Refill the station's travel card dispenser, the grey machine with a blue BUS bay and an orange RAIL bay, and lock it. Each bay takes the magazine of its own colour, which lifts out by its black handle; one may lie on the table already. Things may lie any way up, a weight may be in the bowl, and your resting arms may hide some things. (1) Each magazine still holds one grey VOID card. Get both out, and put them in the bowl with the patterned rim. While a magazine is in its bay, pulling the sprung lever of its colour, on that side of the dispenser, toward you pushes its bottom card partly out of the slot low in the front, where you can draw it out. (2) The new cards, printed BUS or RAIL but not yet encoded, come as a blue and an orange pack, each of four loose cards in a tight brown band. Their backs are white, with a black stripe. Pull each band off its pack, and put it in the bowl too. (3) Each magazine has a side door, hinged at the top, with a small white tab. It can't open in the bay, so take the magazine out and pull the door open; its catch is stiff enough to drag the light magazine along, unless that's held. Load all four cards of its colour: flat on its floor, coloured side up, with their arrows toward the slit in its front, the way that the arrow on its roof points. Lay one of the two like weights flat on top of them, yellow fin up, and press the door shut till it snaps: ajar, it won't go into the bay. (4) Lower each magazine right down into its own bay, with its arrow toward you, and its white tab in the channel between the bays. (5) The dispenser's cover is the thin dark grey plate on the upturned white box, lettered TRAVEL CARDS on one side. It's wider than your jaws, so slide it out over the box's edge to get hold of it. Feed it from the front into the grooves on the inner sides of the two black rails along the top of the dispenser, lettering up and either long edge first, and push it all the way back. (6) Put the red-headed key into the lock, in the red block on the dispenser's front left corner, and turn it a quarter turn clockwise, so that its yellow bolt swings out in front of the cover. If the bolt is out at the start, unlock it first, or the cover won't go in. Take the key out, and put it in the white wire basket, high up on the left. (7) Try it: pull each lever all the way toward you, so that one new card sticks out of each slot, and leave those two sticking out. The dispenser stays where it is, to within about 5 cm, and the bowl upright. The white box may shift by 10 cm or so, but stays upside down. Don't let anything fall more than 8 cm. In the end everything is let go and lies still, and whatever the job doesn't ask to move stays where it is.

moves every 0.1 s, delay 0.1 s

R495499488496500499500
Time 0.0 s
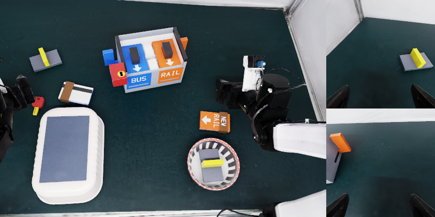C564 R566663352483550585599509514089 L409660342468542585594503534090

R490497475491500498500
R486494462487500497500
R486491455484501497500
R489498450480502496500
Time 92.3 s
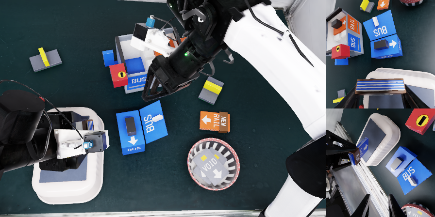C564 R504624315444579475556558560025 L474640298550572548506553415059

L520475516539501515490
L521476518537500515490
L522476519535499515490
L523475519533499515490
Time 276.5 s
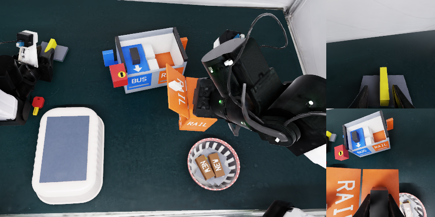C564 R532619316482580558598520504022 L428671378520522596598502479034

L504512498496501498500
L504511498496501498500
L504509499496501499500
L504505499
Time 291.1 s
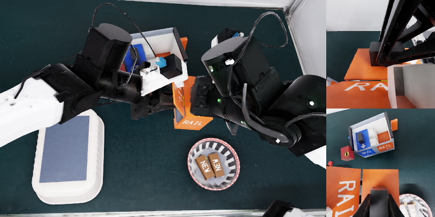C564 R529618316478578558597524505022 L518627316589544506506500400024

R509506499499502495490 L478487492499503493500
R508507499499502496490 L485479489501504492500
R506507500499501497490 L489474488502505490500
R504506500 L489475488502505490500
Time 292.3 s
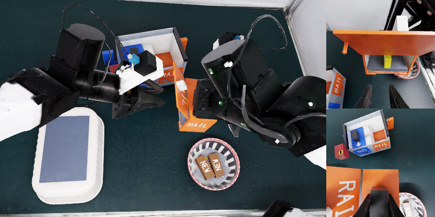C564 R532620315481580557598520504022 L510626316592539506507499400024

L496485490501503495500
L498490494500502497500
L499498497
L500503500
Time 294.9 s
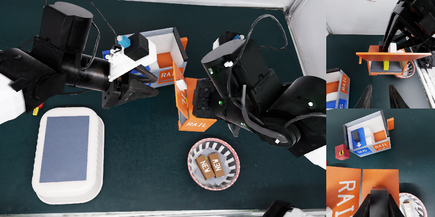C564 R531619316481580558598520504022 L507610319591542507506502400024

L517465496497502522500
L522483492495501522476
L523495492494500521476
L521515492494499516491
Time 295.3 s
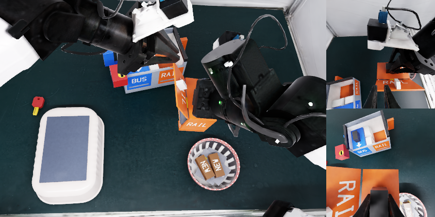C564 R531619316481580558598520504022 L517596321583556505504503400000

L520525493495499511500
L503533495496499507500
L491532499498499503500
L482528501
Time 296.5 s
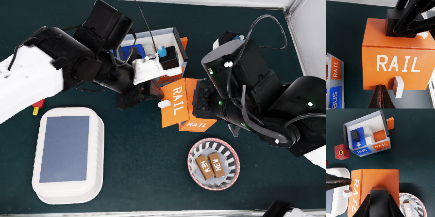C564 R531620315481580557598520504022 L511630319575566501507493400000

L516491499507504489500
L515493498505503491500
L513491498504503492500
L513491496503503493500
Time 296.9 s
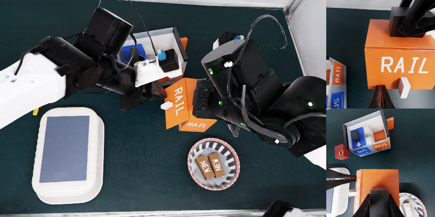C564 R531620315481580557598520504022 L513632321578562504507498400000

L513494495502503493500
L514496495501503494500
L514498495501503495500
L515498495501503495500
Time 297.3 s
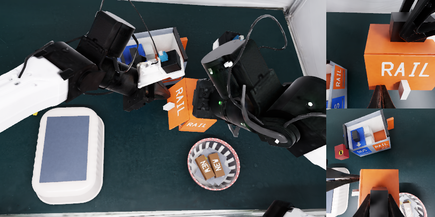C564 R531620315481580557598520504022 L515632321580560505506499400000

L513499495500502495500
L510499496500502496500
L508498496500502497500
L507497496500502497500
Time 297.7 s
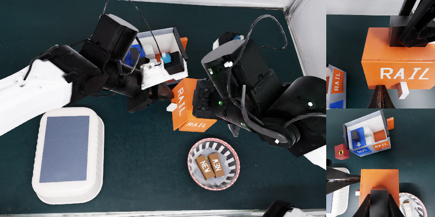C564 R531620315481580557598520504022 L517632321581558505506499400000

L507497496500502497500
L507497496500503497500
L505497496500503498500
L504498496500502498500
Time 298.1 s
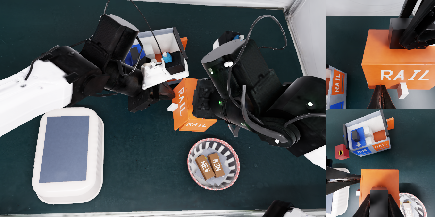C564 R532620315481580557598520504022 L518632321582558505506499400000

L504498496
L503498496
L503497497
L502497497
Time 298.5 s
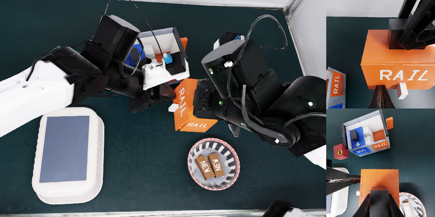C564 R532620315482580557598519504022 L518632320582557504505500400000

R499498501 L501498498
R499498501 L501498499
R498498501
R498498500
R498498500
R498498501
R499498501
R499498501
R498498501
R498498500
R499498501
R499498501
R499498501
R499498501
R499498501 L490493500
R499498501 L480487501
R498499501501492498490 L474484501500503499540
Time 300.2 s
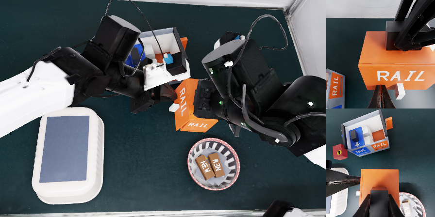C564 R532620315482580557598520504022 L518632319583556503504498400000

R498500501502484496490 L470480501500506498540
R499503499502477493490 L477485504500513495540
R501505499503474492490 L487491501499520492540
R501509496503471490490 L495499499498524490540
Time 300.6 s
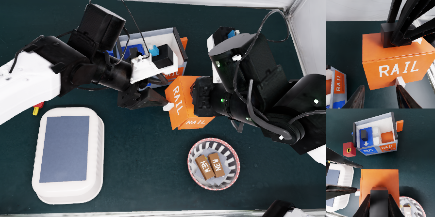C564 R529617317471577556595520522022 L513625321586551495494500400065

R500513493502468489490 L497511498496525492521
R499518490501467487490 L495514499495525492500
R498520488500466487490 L494509499496525490500
R498521488499466487490 L492505498496522491500
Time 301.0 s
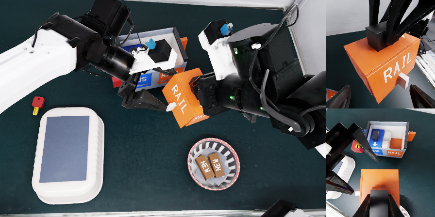C564 R529616318460575552587512549022 L516628322586542471469500405085

R497521488499465488490 L489505495495519492500
R496522488498465488490 L487504492495513496500
R495521487498464488490 L486503492495507499500
R496518485497467489490 L485503493495502501500
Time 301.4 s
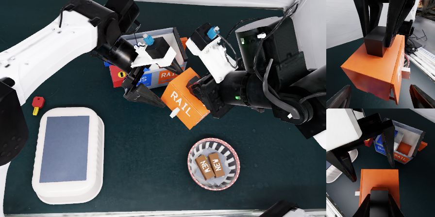C564 R527618319452577543568502573022 L516629322583535457453504412085

R497515484497470491490 L487502498496500502500
R498514484495478493490 L490501499496500501500
R498514483494485496490 L491501499496499502500
R499513483492491497490 L493501499496499502500
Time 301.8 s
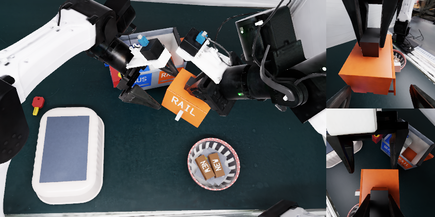C564 R526618319449578536552494585022 L514629322583534457453503412085

R500513484492494498490 L496502499497499502500
R501513485491495498490 L497502499
R501513486491496498490 L498502500
R501513487492497498490 L499502501
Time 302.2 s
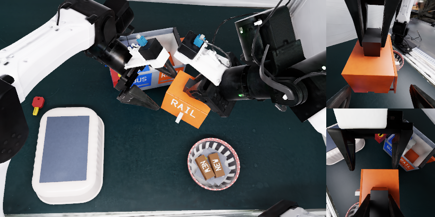C564 R526619318448579533548496588022 L513629321583534456453500412085

R503511490493499498490 L499502501
R503508493495500498490 L499502501
R503506495497501498490 L499502501
R503504498 L499502501
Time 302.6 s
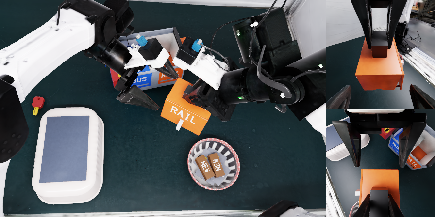C564 R526621315448581528547499588022 L513629321583534456453500412085

R502503499
R501502500
R501502500
R501502501
R502502501
R502502501
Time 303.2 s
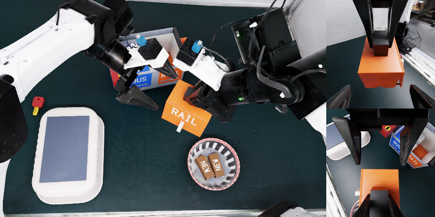C564 R526621315449581527547500588022 L513629321583534456453500412085

R501502501
hold
hold
hold
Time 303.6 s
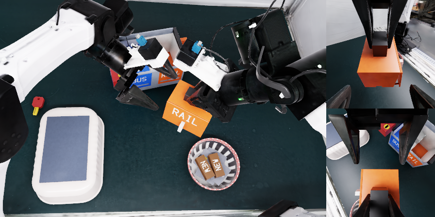C564 R527622315450582528548500588022 L513629321583534456453500412085

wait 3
L506504496500501499500
L511508491499502498500
L512507491
L514502491500502497500
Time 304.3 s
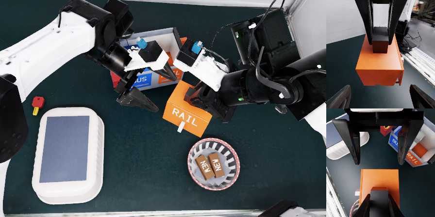C564 R527622315450582528548500588022 L514633321583534456454497411085

L516497491501501497500
L515496491501501497500
L513493492501501496500
L512487494503501495500
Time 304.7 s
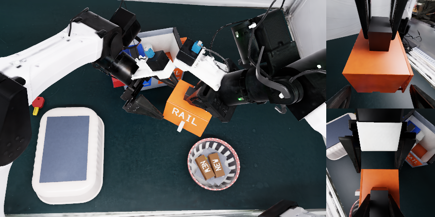C564 R527622315450582528548499588022 L517637318582534454453495412085

L511486494503501495500
L511485493503501495500
L512484492504501495500
L510482492504501495500
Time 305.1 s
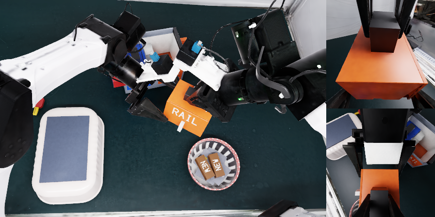C564 R527622315450582528548499588022 L520639318582534454453494412085

L507480494504501495500
L505479496504501496500
L503480496504501496500
L503481496504501496500
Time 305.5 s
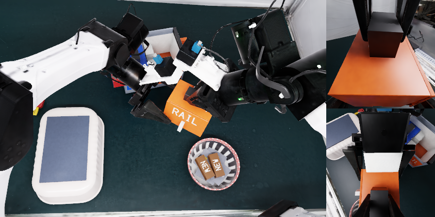C564 R527622315450582528548499588022 L521639317583533455454495412085

L503481496504501496460
L502483496503501496460
L502488497502501497460
L502490496501502497460
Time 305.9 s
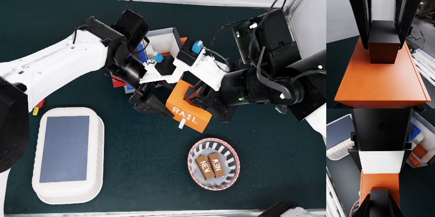C564 R527621315449581528547499588022 L521636317583534456454497411062

L502490496501502497460
L502490497501502497460
L502490497501501497490
L502490497501501497490
L502491497501501497490
R501502501 L502492497500501497490
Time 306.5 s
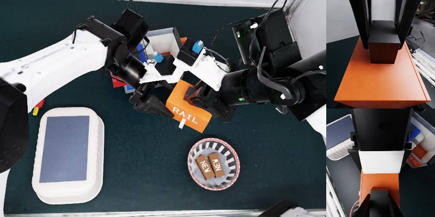C564 R527621315449581528547499588022 L521636317583534456454498411062

R501502501 L502492497500502497490
R501502501 L502493497500501497490
R501502501 L502493497500501497490
R501502501 L502493498500501497490
R501502501 L501493497
R500502500 L501493497500501498516
R500502501 L501493497500501498516
R501503501 L501494497500501498515
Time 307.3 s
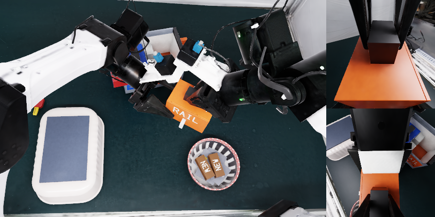C564 R527621315449581528548499588022 L522631315583530454451500413077

L498511507500498503500
R501502500 L496523511499497506500
R501503500 L497523510499497506500
R501503500 L486518517498497506500
R502502500 L476514522498497506500
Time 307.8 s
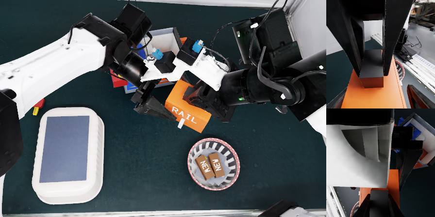C564 R526621315448581528547500588022 L522628314584529453451503413077

R502502500 L469510523496496507500
R500499497 L465509518492494509500
R498497496499498502490 L474515507486492512500
R498496496499498502490 L484520499482490513500
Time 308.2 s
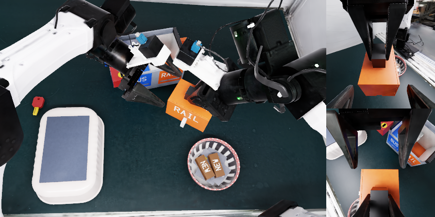C564 R527622316452583529549498587022 L513627322586529458457499410077

R498496496500498503490 L489520495480487514500
R497496497500498503490 L490513496481485514500
R497495497500498503490 L489504501483483513500
R498496498 L489504504483481514500
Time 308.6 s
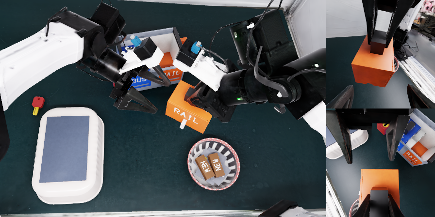C564 R527622315450582527548500588022 L511629318588528461465479408077

R499496499 L486510504482480515500
R500497500 L483514506481478516500
R498496512501505499490 L480515508481477516500
R495495524500510499490 L478514509481476515500
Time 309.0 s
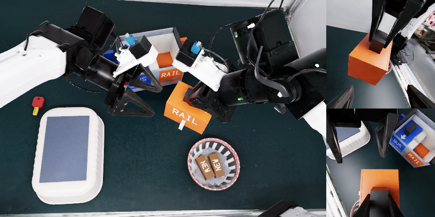C564 R526622315449582526547501588022 L507629315590529468482458411077

R493494537500516498490 L476514508482475515500
R492495548499520497490 L474515508482475515500
R492498552500523497490 L473515508483475514500
R491498554501524497490 L472516509484476513500
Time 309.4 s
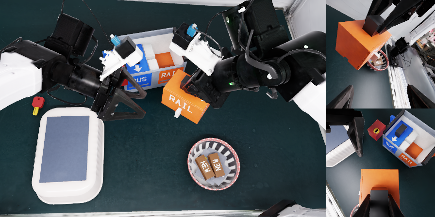C564 R524621325455584531559503580022 L500629313592532479502441419077

R493497545502521498490 L477516509487480511500
R493497547503522498490 L475517508487479511500
R493498549504524499490 L471518507486478510500
R493498542504520499490 L474518506488481510500
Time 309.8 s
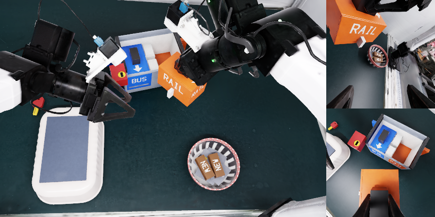C564 R522622337463585537573502568022 L493630312593535488517431430077

R493501544504521499490 L470516507488479509500
R493501545505522499490 L466518505487477509500
R490502552506525500490 L458522502484474509500
R489504555507527500490 L456521503484474508500
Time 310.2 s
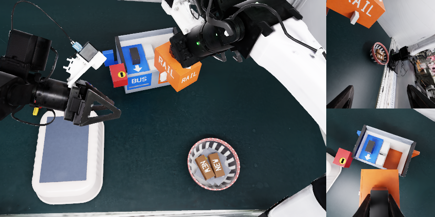C564 R519623348470585543584502554022 L483631310593537499530423444077

R492503545506522500490 L467519505488479507500
R494504542507521500490 L465522503487479506500
R496504540507521501490 L460524500485477505500
R496501533508517500490 L466523501487480505500
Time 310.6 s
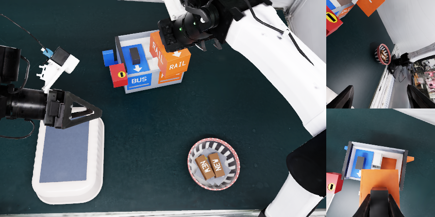C564 R516626358478585548592502538022 L473632309592537512539418458077

R497507528507513500490 L464522500487480504500
R500512523507510499490 L462524498486480502500
R500511520506508499490 L466525497487482502500
R502519519505507498490 L464524495487481500500
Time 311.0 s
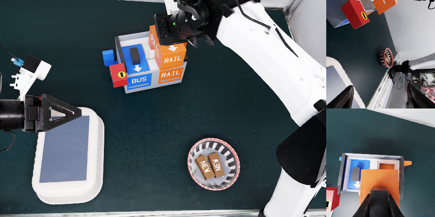C564 R515628362480583553595503531022 L461635309589538527544414474077

R504524517504506497490 L463524494487481498500
R504521516504506497490 L470522494489485498500
R503515515504505497490 L469524494488484496500
R502507515505505497490 L468525492489484494500
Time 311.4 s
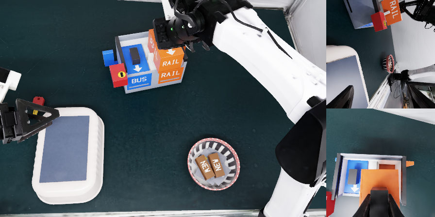C564 R515633363480583552595503531022 L453638308586536537543411487077

R503504514505505498490 L473523492490486496500
R503505512504505497490 L471525491491486494500
R504506511504505497490 L473525490492487492500
R504506510503505497490 L475526491491488493500
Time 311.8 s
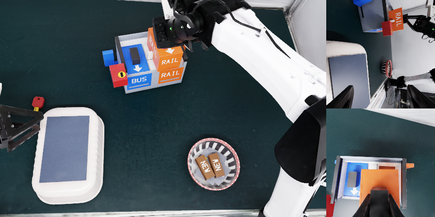C564 R515633365481582554595502530022 L442642306582530549536407498077

R503504507502503498490 L480526490491489492500
R502502504 L485523491493492493500
L485524491492491492500
L487523491492492493500
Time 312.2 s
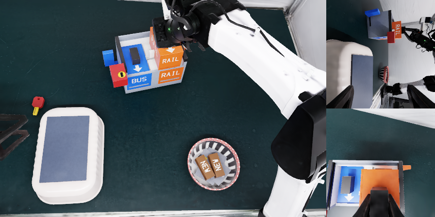C564 R515634367484581556596500527022 L434647305578524558526404506077

L494519491493495496500
L496517491494496496500
L497517491494497496500
L495519491492496495500
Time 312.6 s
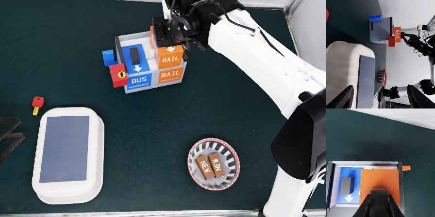C564 R515634367484581557596500527022 L432648305576522561523403506077

L496519491492496495500
L497518491492496495500
L498517491492496495500
L500516491492498496500
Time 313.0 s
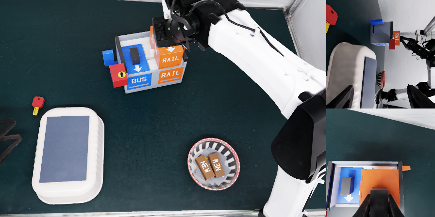C564 R515634367484581557596500527022 L430650305574519564518402508077

L502514491493499497500
L504513491493500498500
L503511492493499499500
L503511492492499499500
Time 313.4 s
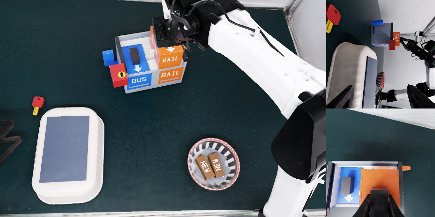C564 R515634367484581557596500527022 L429651304574518564517402508077

L503511492492499498500
L503510493493500499500
L502509495494500500500
L502507496495500500500
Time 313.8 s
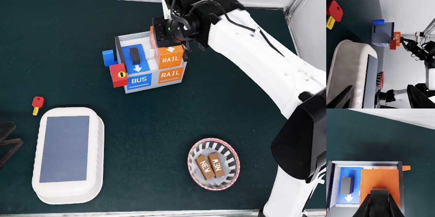C564 R515634367484581556596500527022 L430652303574519564516402511077

L501506497497500500500
L500503499
hold
hold
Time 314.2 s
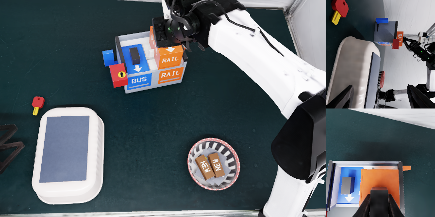C564 R515635367484581556596500527022 L430654302574521564516402515077

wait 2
R502500502
R503500504
R503500506
R505501508
R505501511
R504501512
